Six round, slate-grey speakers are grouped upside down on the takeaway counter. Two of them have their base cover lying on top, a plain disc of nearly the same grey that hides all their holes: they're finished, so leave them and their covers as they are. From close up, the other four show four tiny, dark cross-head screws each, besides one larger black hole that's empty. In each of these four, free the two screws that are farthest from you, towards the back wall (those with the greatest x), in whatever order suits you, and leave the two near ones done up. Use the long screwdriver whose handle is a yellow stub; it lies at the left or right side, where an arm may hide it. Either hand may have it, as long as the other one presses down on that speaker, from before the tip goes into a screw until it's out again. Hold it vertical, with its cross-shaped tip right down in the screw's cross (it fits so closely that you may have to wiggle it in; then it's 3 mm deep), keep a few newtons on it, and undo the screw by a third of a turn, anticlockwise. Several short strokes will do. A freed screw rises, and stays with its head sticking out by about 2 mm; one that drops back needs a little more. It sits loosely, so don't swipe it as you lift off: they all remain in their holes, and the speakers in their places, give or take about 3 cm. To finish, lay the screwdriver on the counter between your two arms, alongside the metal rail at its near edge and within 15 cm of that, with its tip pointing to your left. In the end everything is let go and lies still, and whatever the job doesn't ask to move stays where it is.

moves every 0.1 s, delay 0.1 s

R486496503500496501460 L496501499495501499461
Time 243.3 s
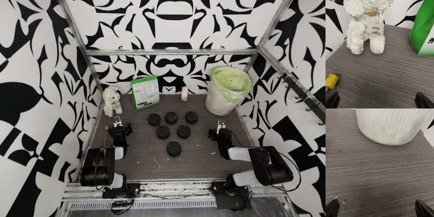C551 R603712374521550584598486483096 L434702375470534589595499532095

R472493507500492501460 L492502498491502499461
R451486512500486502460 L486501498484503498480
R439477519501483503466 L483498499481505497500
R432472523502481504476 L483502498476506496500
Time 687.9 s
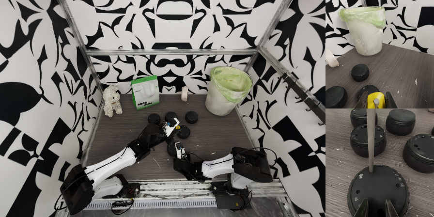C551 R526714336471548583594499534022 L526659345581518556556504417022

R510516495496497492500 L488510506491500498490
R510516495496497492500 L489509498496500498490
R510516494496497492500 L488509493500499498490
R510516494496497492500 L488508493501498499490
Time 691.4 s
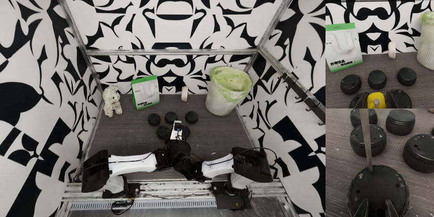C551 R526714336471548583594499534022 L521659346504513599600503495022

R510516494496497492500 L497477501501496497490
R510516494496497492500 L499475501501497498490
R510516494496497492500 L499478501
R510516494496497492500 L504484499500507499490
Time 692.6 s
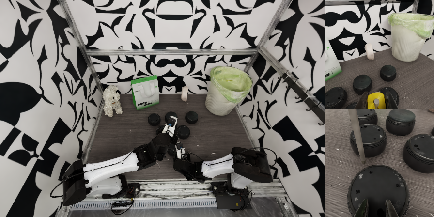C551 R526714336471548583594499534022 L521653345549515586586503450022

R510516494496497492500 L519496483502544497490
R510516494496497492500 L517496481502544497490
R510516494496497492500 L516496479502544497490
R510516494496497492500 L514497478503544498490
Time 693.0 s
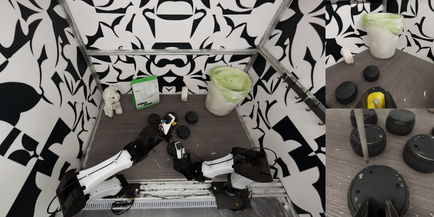C551 R526714336471548583594499534022 L521653345575514564565502424022

R510516494496497492500 L512498477503544498490
R510516494496497492500 L511499479503544498490
R510516494496497492500 L509495480503544497490
R510516494496497492500 L507488482504542496490
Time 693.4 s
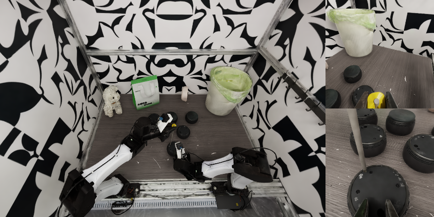C551 R526714336471548583594499534022 L521657344592517534535499406022

R510516494496497492500 L504486484505541495490
R510516494496497492500 L503494488504533496490
R510516494496497492500 L501504493502526497490
R510516494496497492500 L501505493501518498490
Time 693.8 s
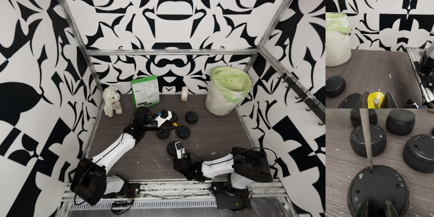C551 R526714336471548583594499534022 L522657343599514506506501400022

R510516494496497492500 L500500494501512497490
R510516495496497492500 L500494495502508497490
R510516495496497492500 L500494496501506497490
R510516494496497492500 L500494497501505497490
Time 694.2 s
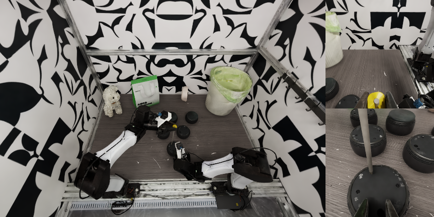C551 R526714336471548583594499534022 L522658343599514501501501400022

R509516494496497492500 L500494498501505497490
R509516494496497492500 L500494498500505498490
R510516494496497492500 L501495499500503498490
R510516494496497492500 L500497501
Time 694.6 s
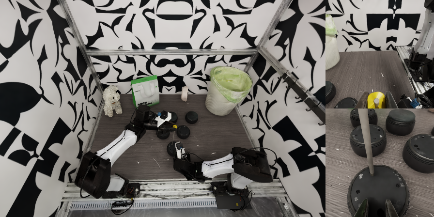C551 R526714336471548583594499534022 L522657342599512496496501400022

R510516494496497492500
R510516494496497492500 L499501502
R510516494496497492500 L499502502
R510516494496497492500 L500502502
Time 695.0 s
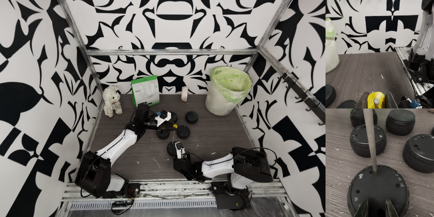C551 R526714336471548583594499534022 L522656342599511496495503400022

R510516494496497492500 L500502501
R510516494496497492500 L500502501
R510516494496497492500 L500502501
R510516494496497492500 L500502501
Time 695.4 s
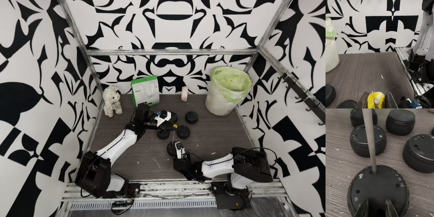C551 R526714336471548583594499534022 L522656342599511496496502400022

R510516494496497492500 L500502501
R510516494496497492500 L500502501
R510516494496497492500 L500502501
R510516494496497492500 L500502500
R510516494496497492500
R510516494496497492500
R510516494496497492500
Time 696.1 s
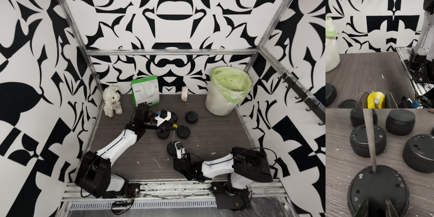C551 R526714336471548583594499534022 L522656342599512497496502400022

R510516494496497492500
R510516494496497492500 L501502499500500502490
R510516495496497492500 L503503499500499503490
R510516495496497492500 L500504500
R510516494496497492500 L497502502
R509516494496497492500 L498500501
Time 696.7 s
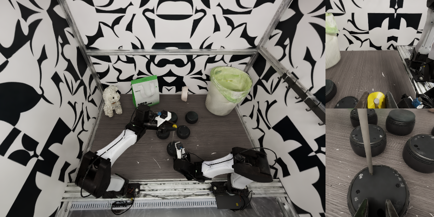C551 R526714336471548583594499534022 L522658343599513498498500400022

R509516494496497492500
R510516494496497492500
R510516494496497492500
R510516494496497492500
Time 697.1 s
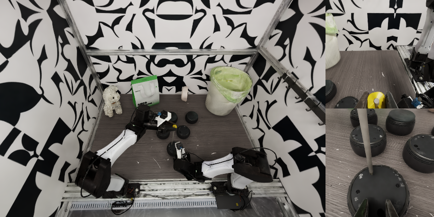C551 R526714336471548583594499534022 L522658342599513497497501400022

R510516494496497492500
R510516494496497492500 L499501502
R510516494496497492500 L499501501
R510516494496497492500 L499506502497499501490
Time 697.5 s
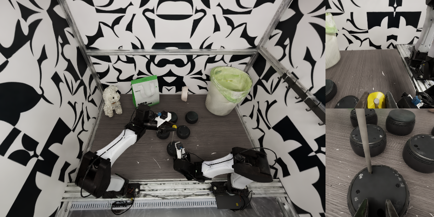C551 R526714336471548583594499534022 L522658342599514497497502400022

R510516494496497492500 L499511502495498502490
R510516494496497492500 L504509504494499504490
R510516494496497492500 L509508506492500505490
R510516494496497492500 L501505511492500500490
R510516494496497492500 L490503513493500494490
